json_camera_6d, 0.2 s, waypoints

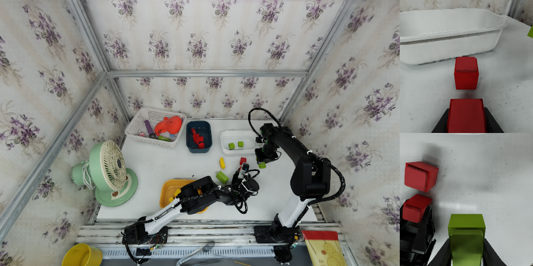R 339 160 897, -1 66 75, 99 -8 8, 31. L 246 221 951, 24 -49 84, 97 19 -17, 31. Camera 889, 1 -64 -77
{"right": {"position": [0.339, 0.160, 0.897], "rotation": [-0.114, -0.745, 0.658, 0.993, -0.078, 0.085], "gripper": 0.031}, "left": {"position": [0.246, 0.221, 0.951], "rotation": [0.078, -0.849, -0.523, 0.967, 0.192, -0.167], "gripper": 0.031}}

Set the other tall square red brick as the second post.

{"right": {"position": [0.286, 0.145, 0.929], "rotation": [0.168, -0.748, 0.642, 0.986, 0.136, -0.099], "gripper": 0.000}, "left": {"position": [0.246, 0.221, 0.951], "rotation": [0.078, -0.849, -0.523, 0.967, 0.192, -0.167], "gripper": 0.000}}
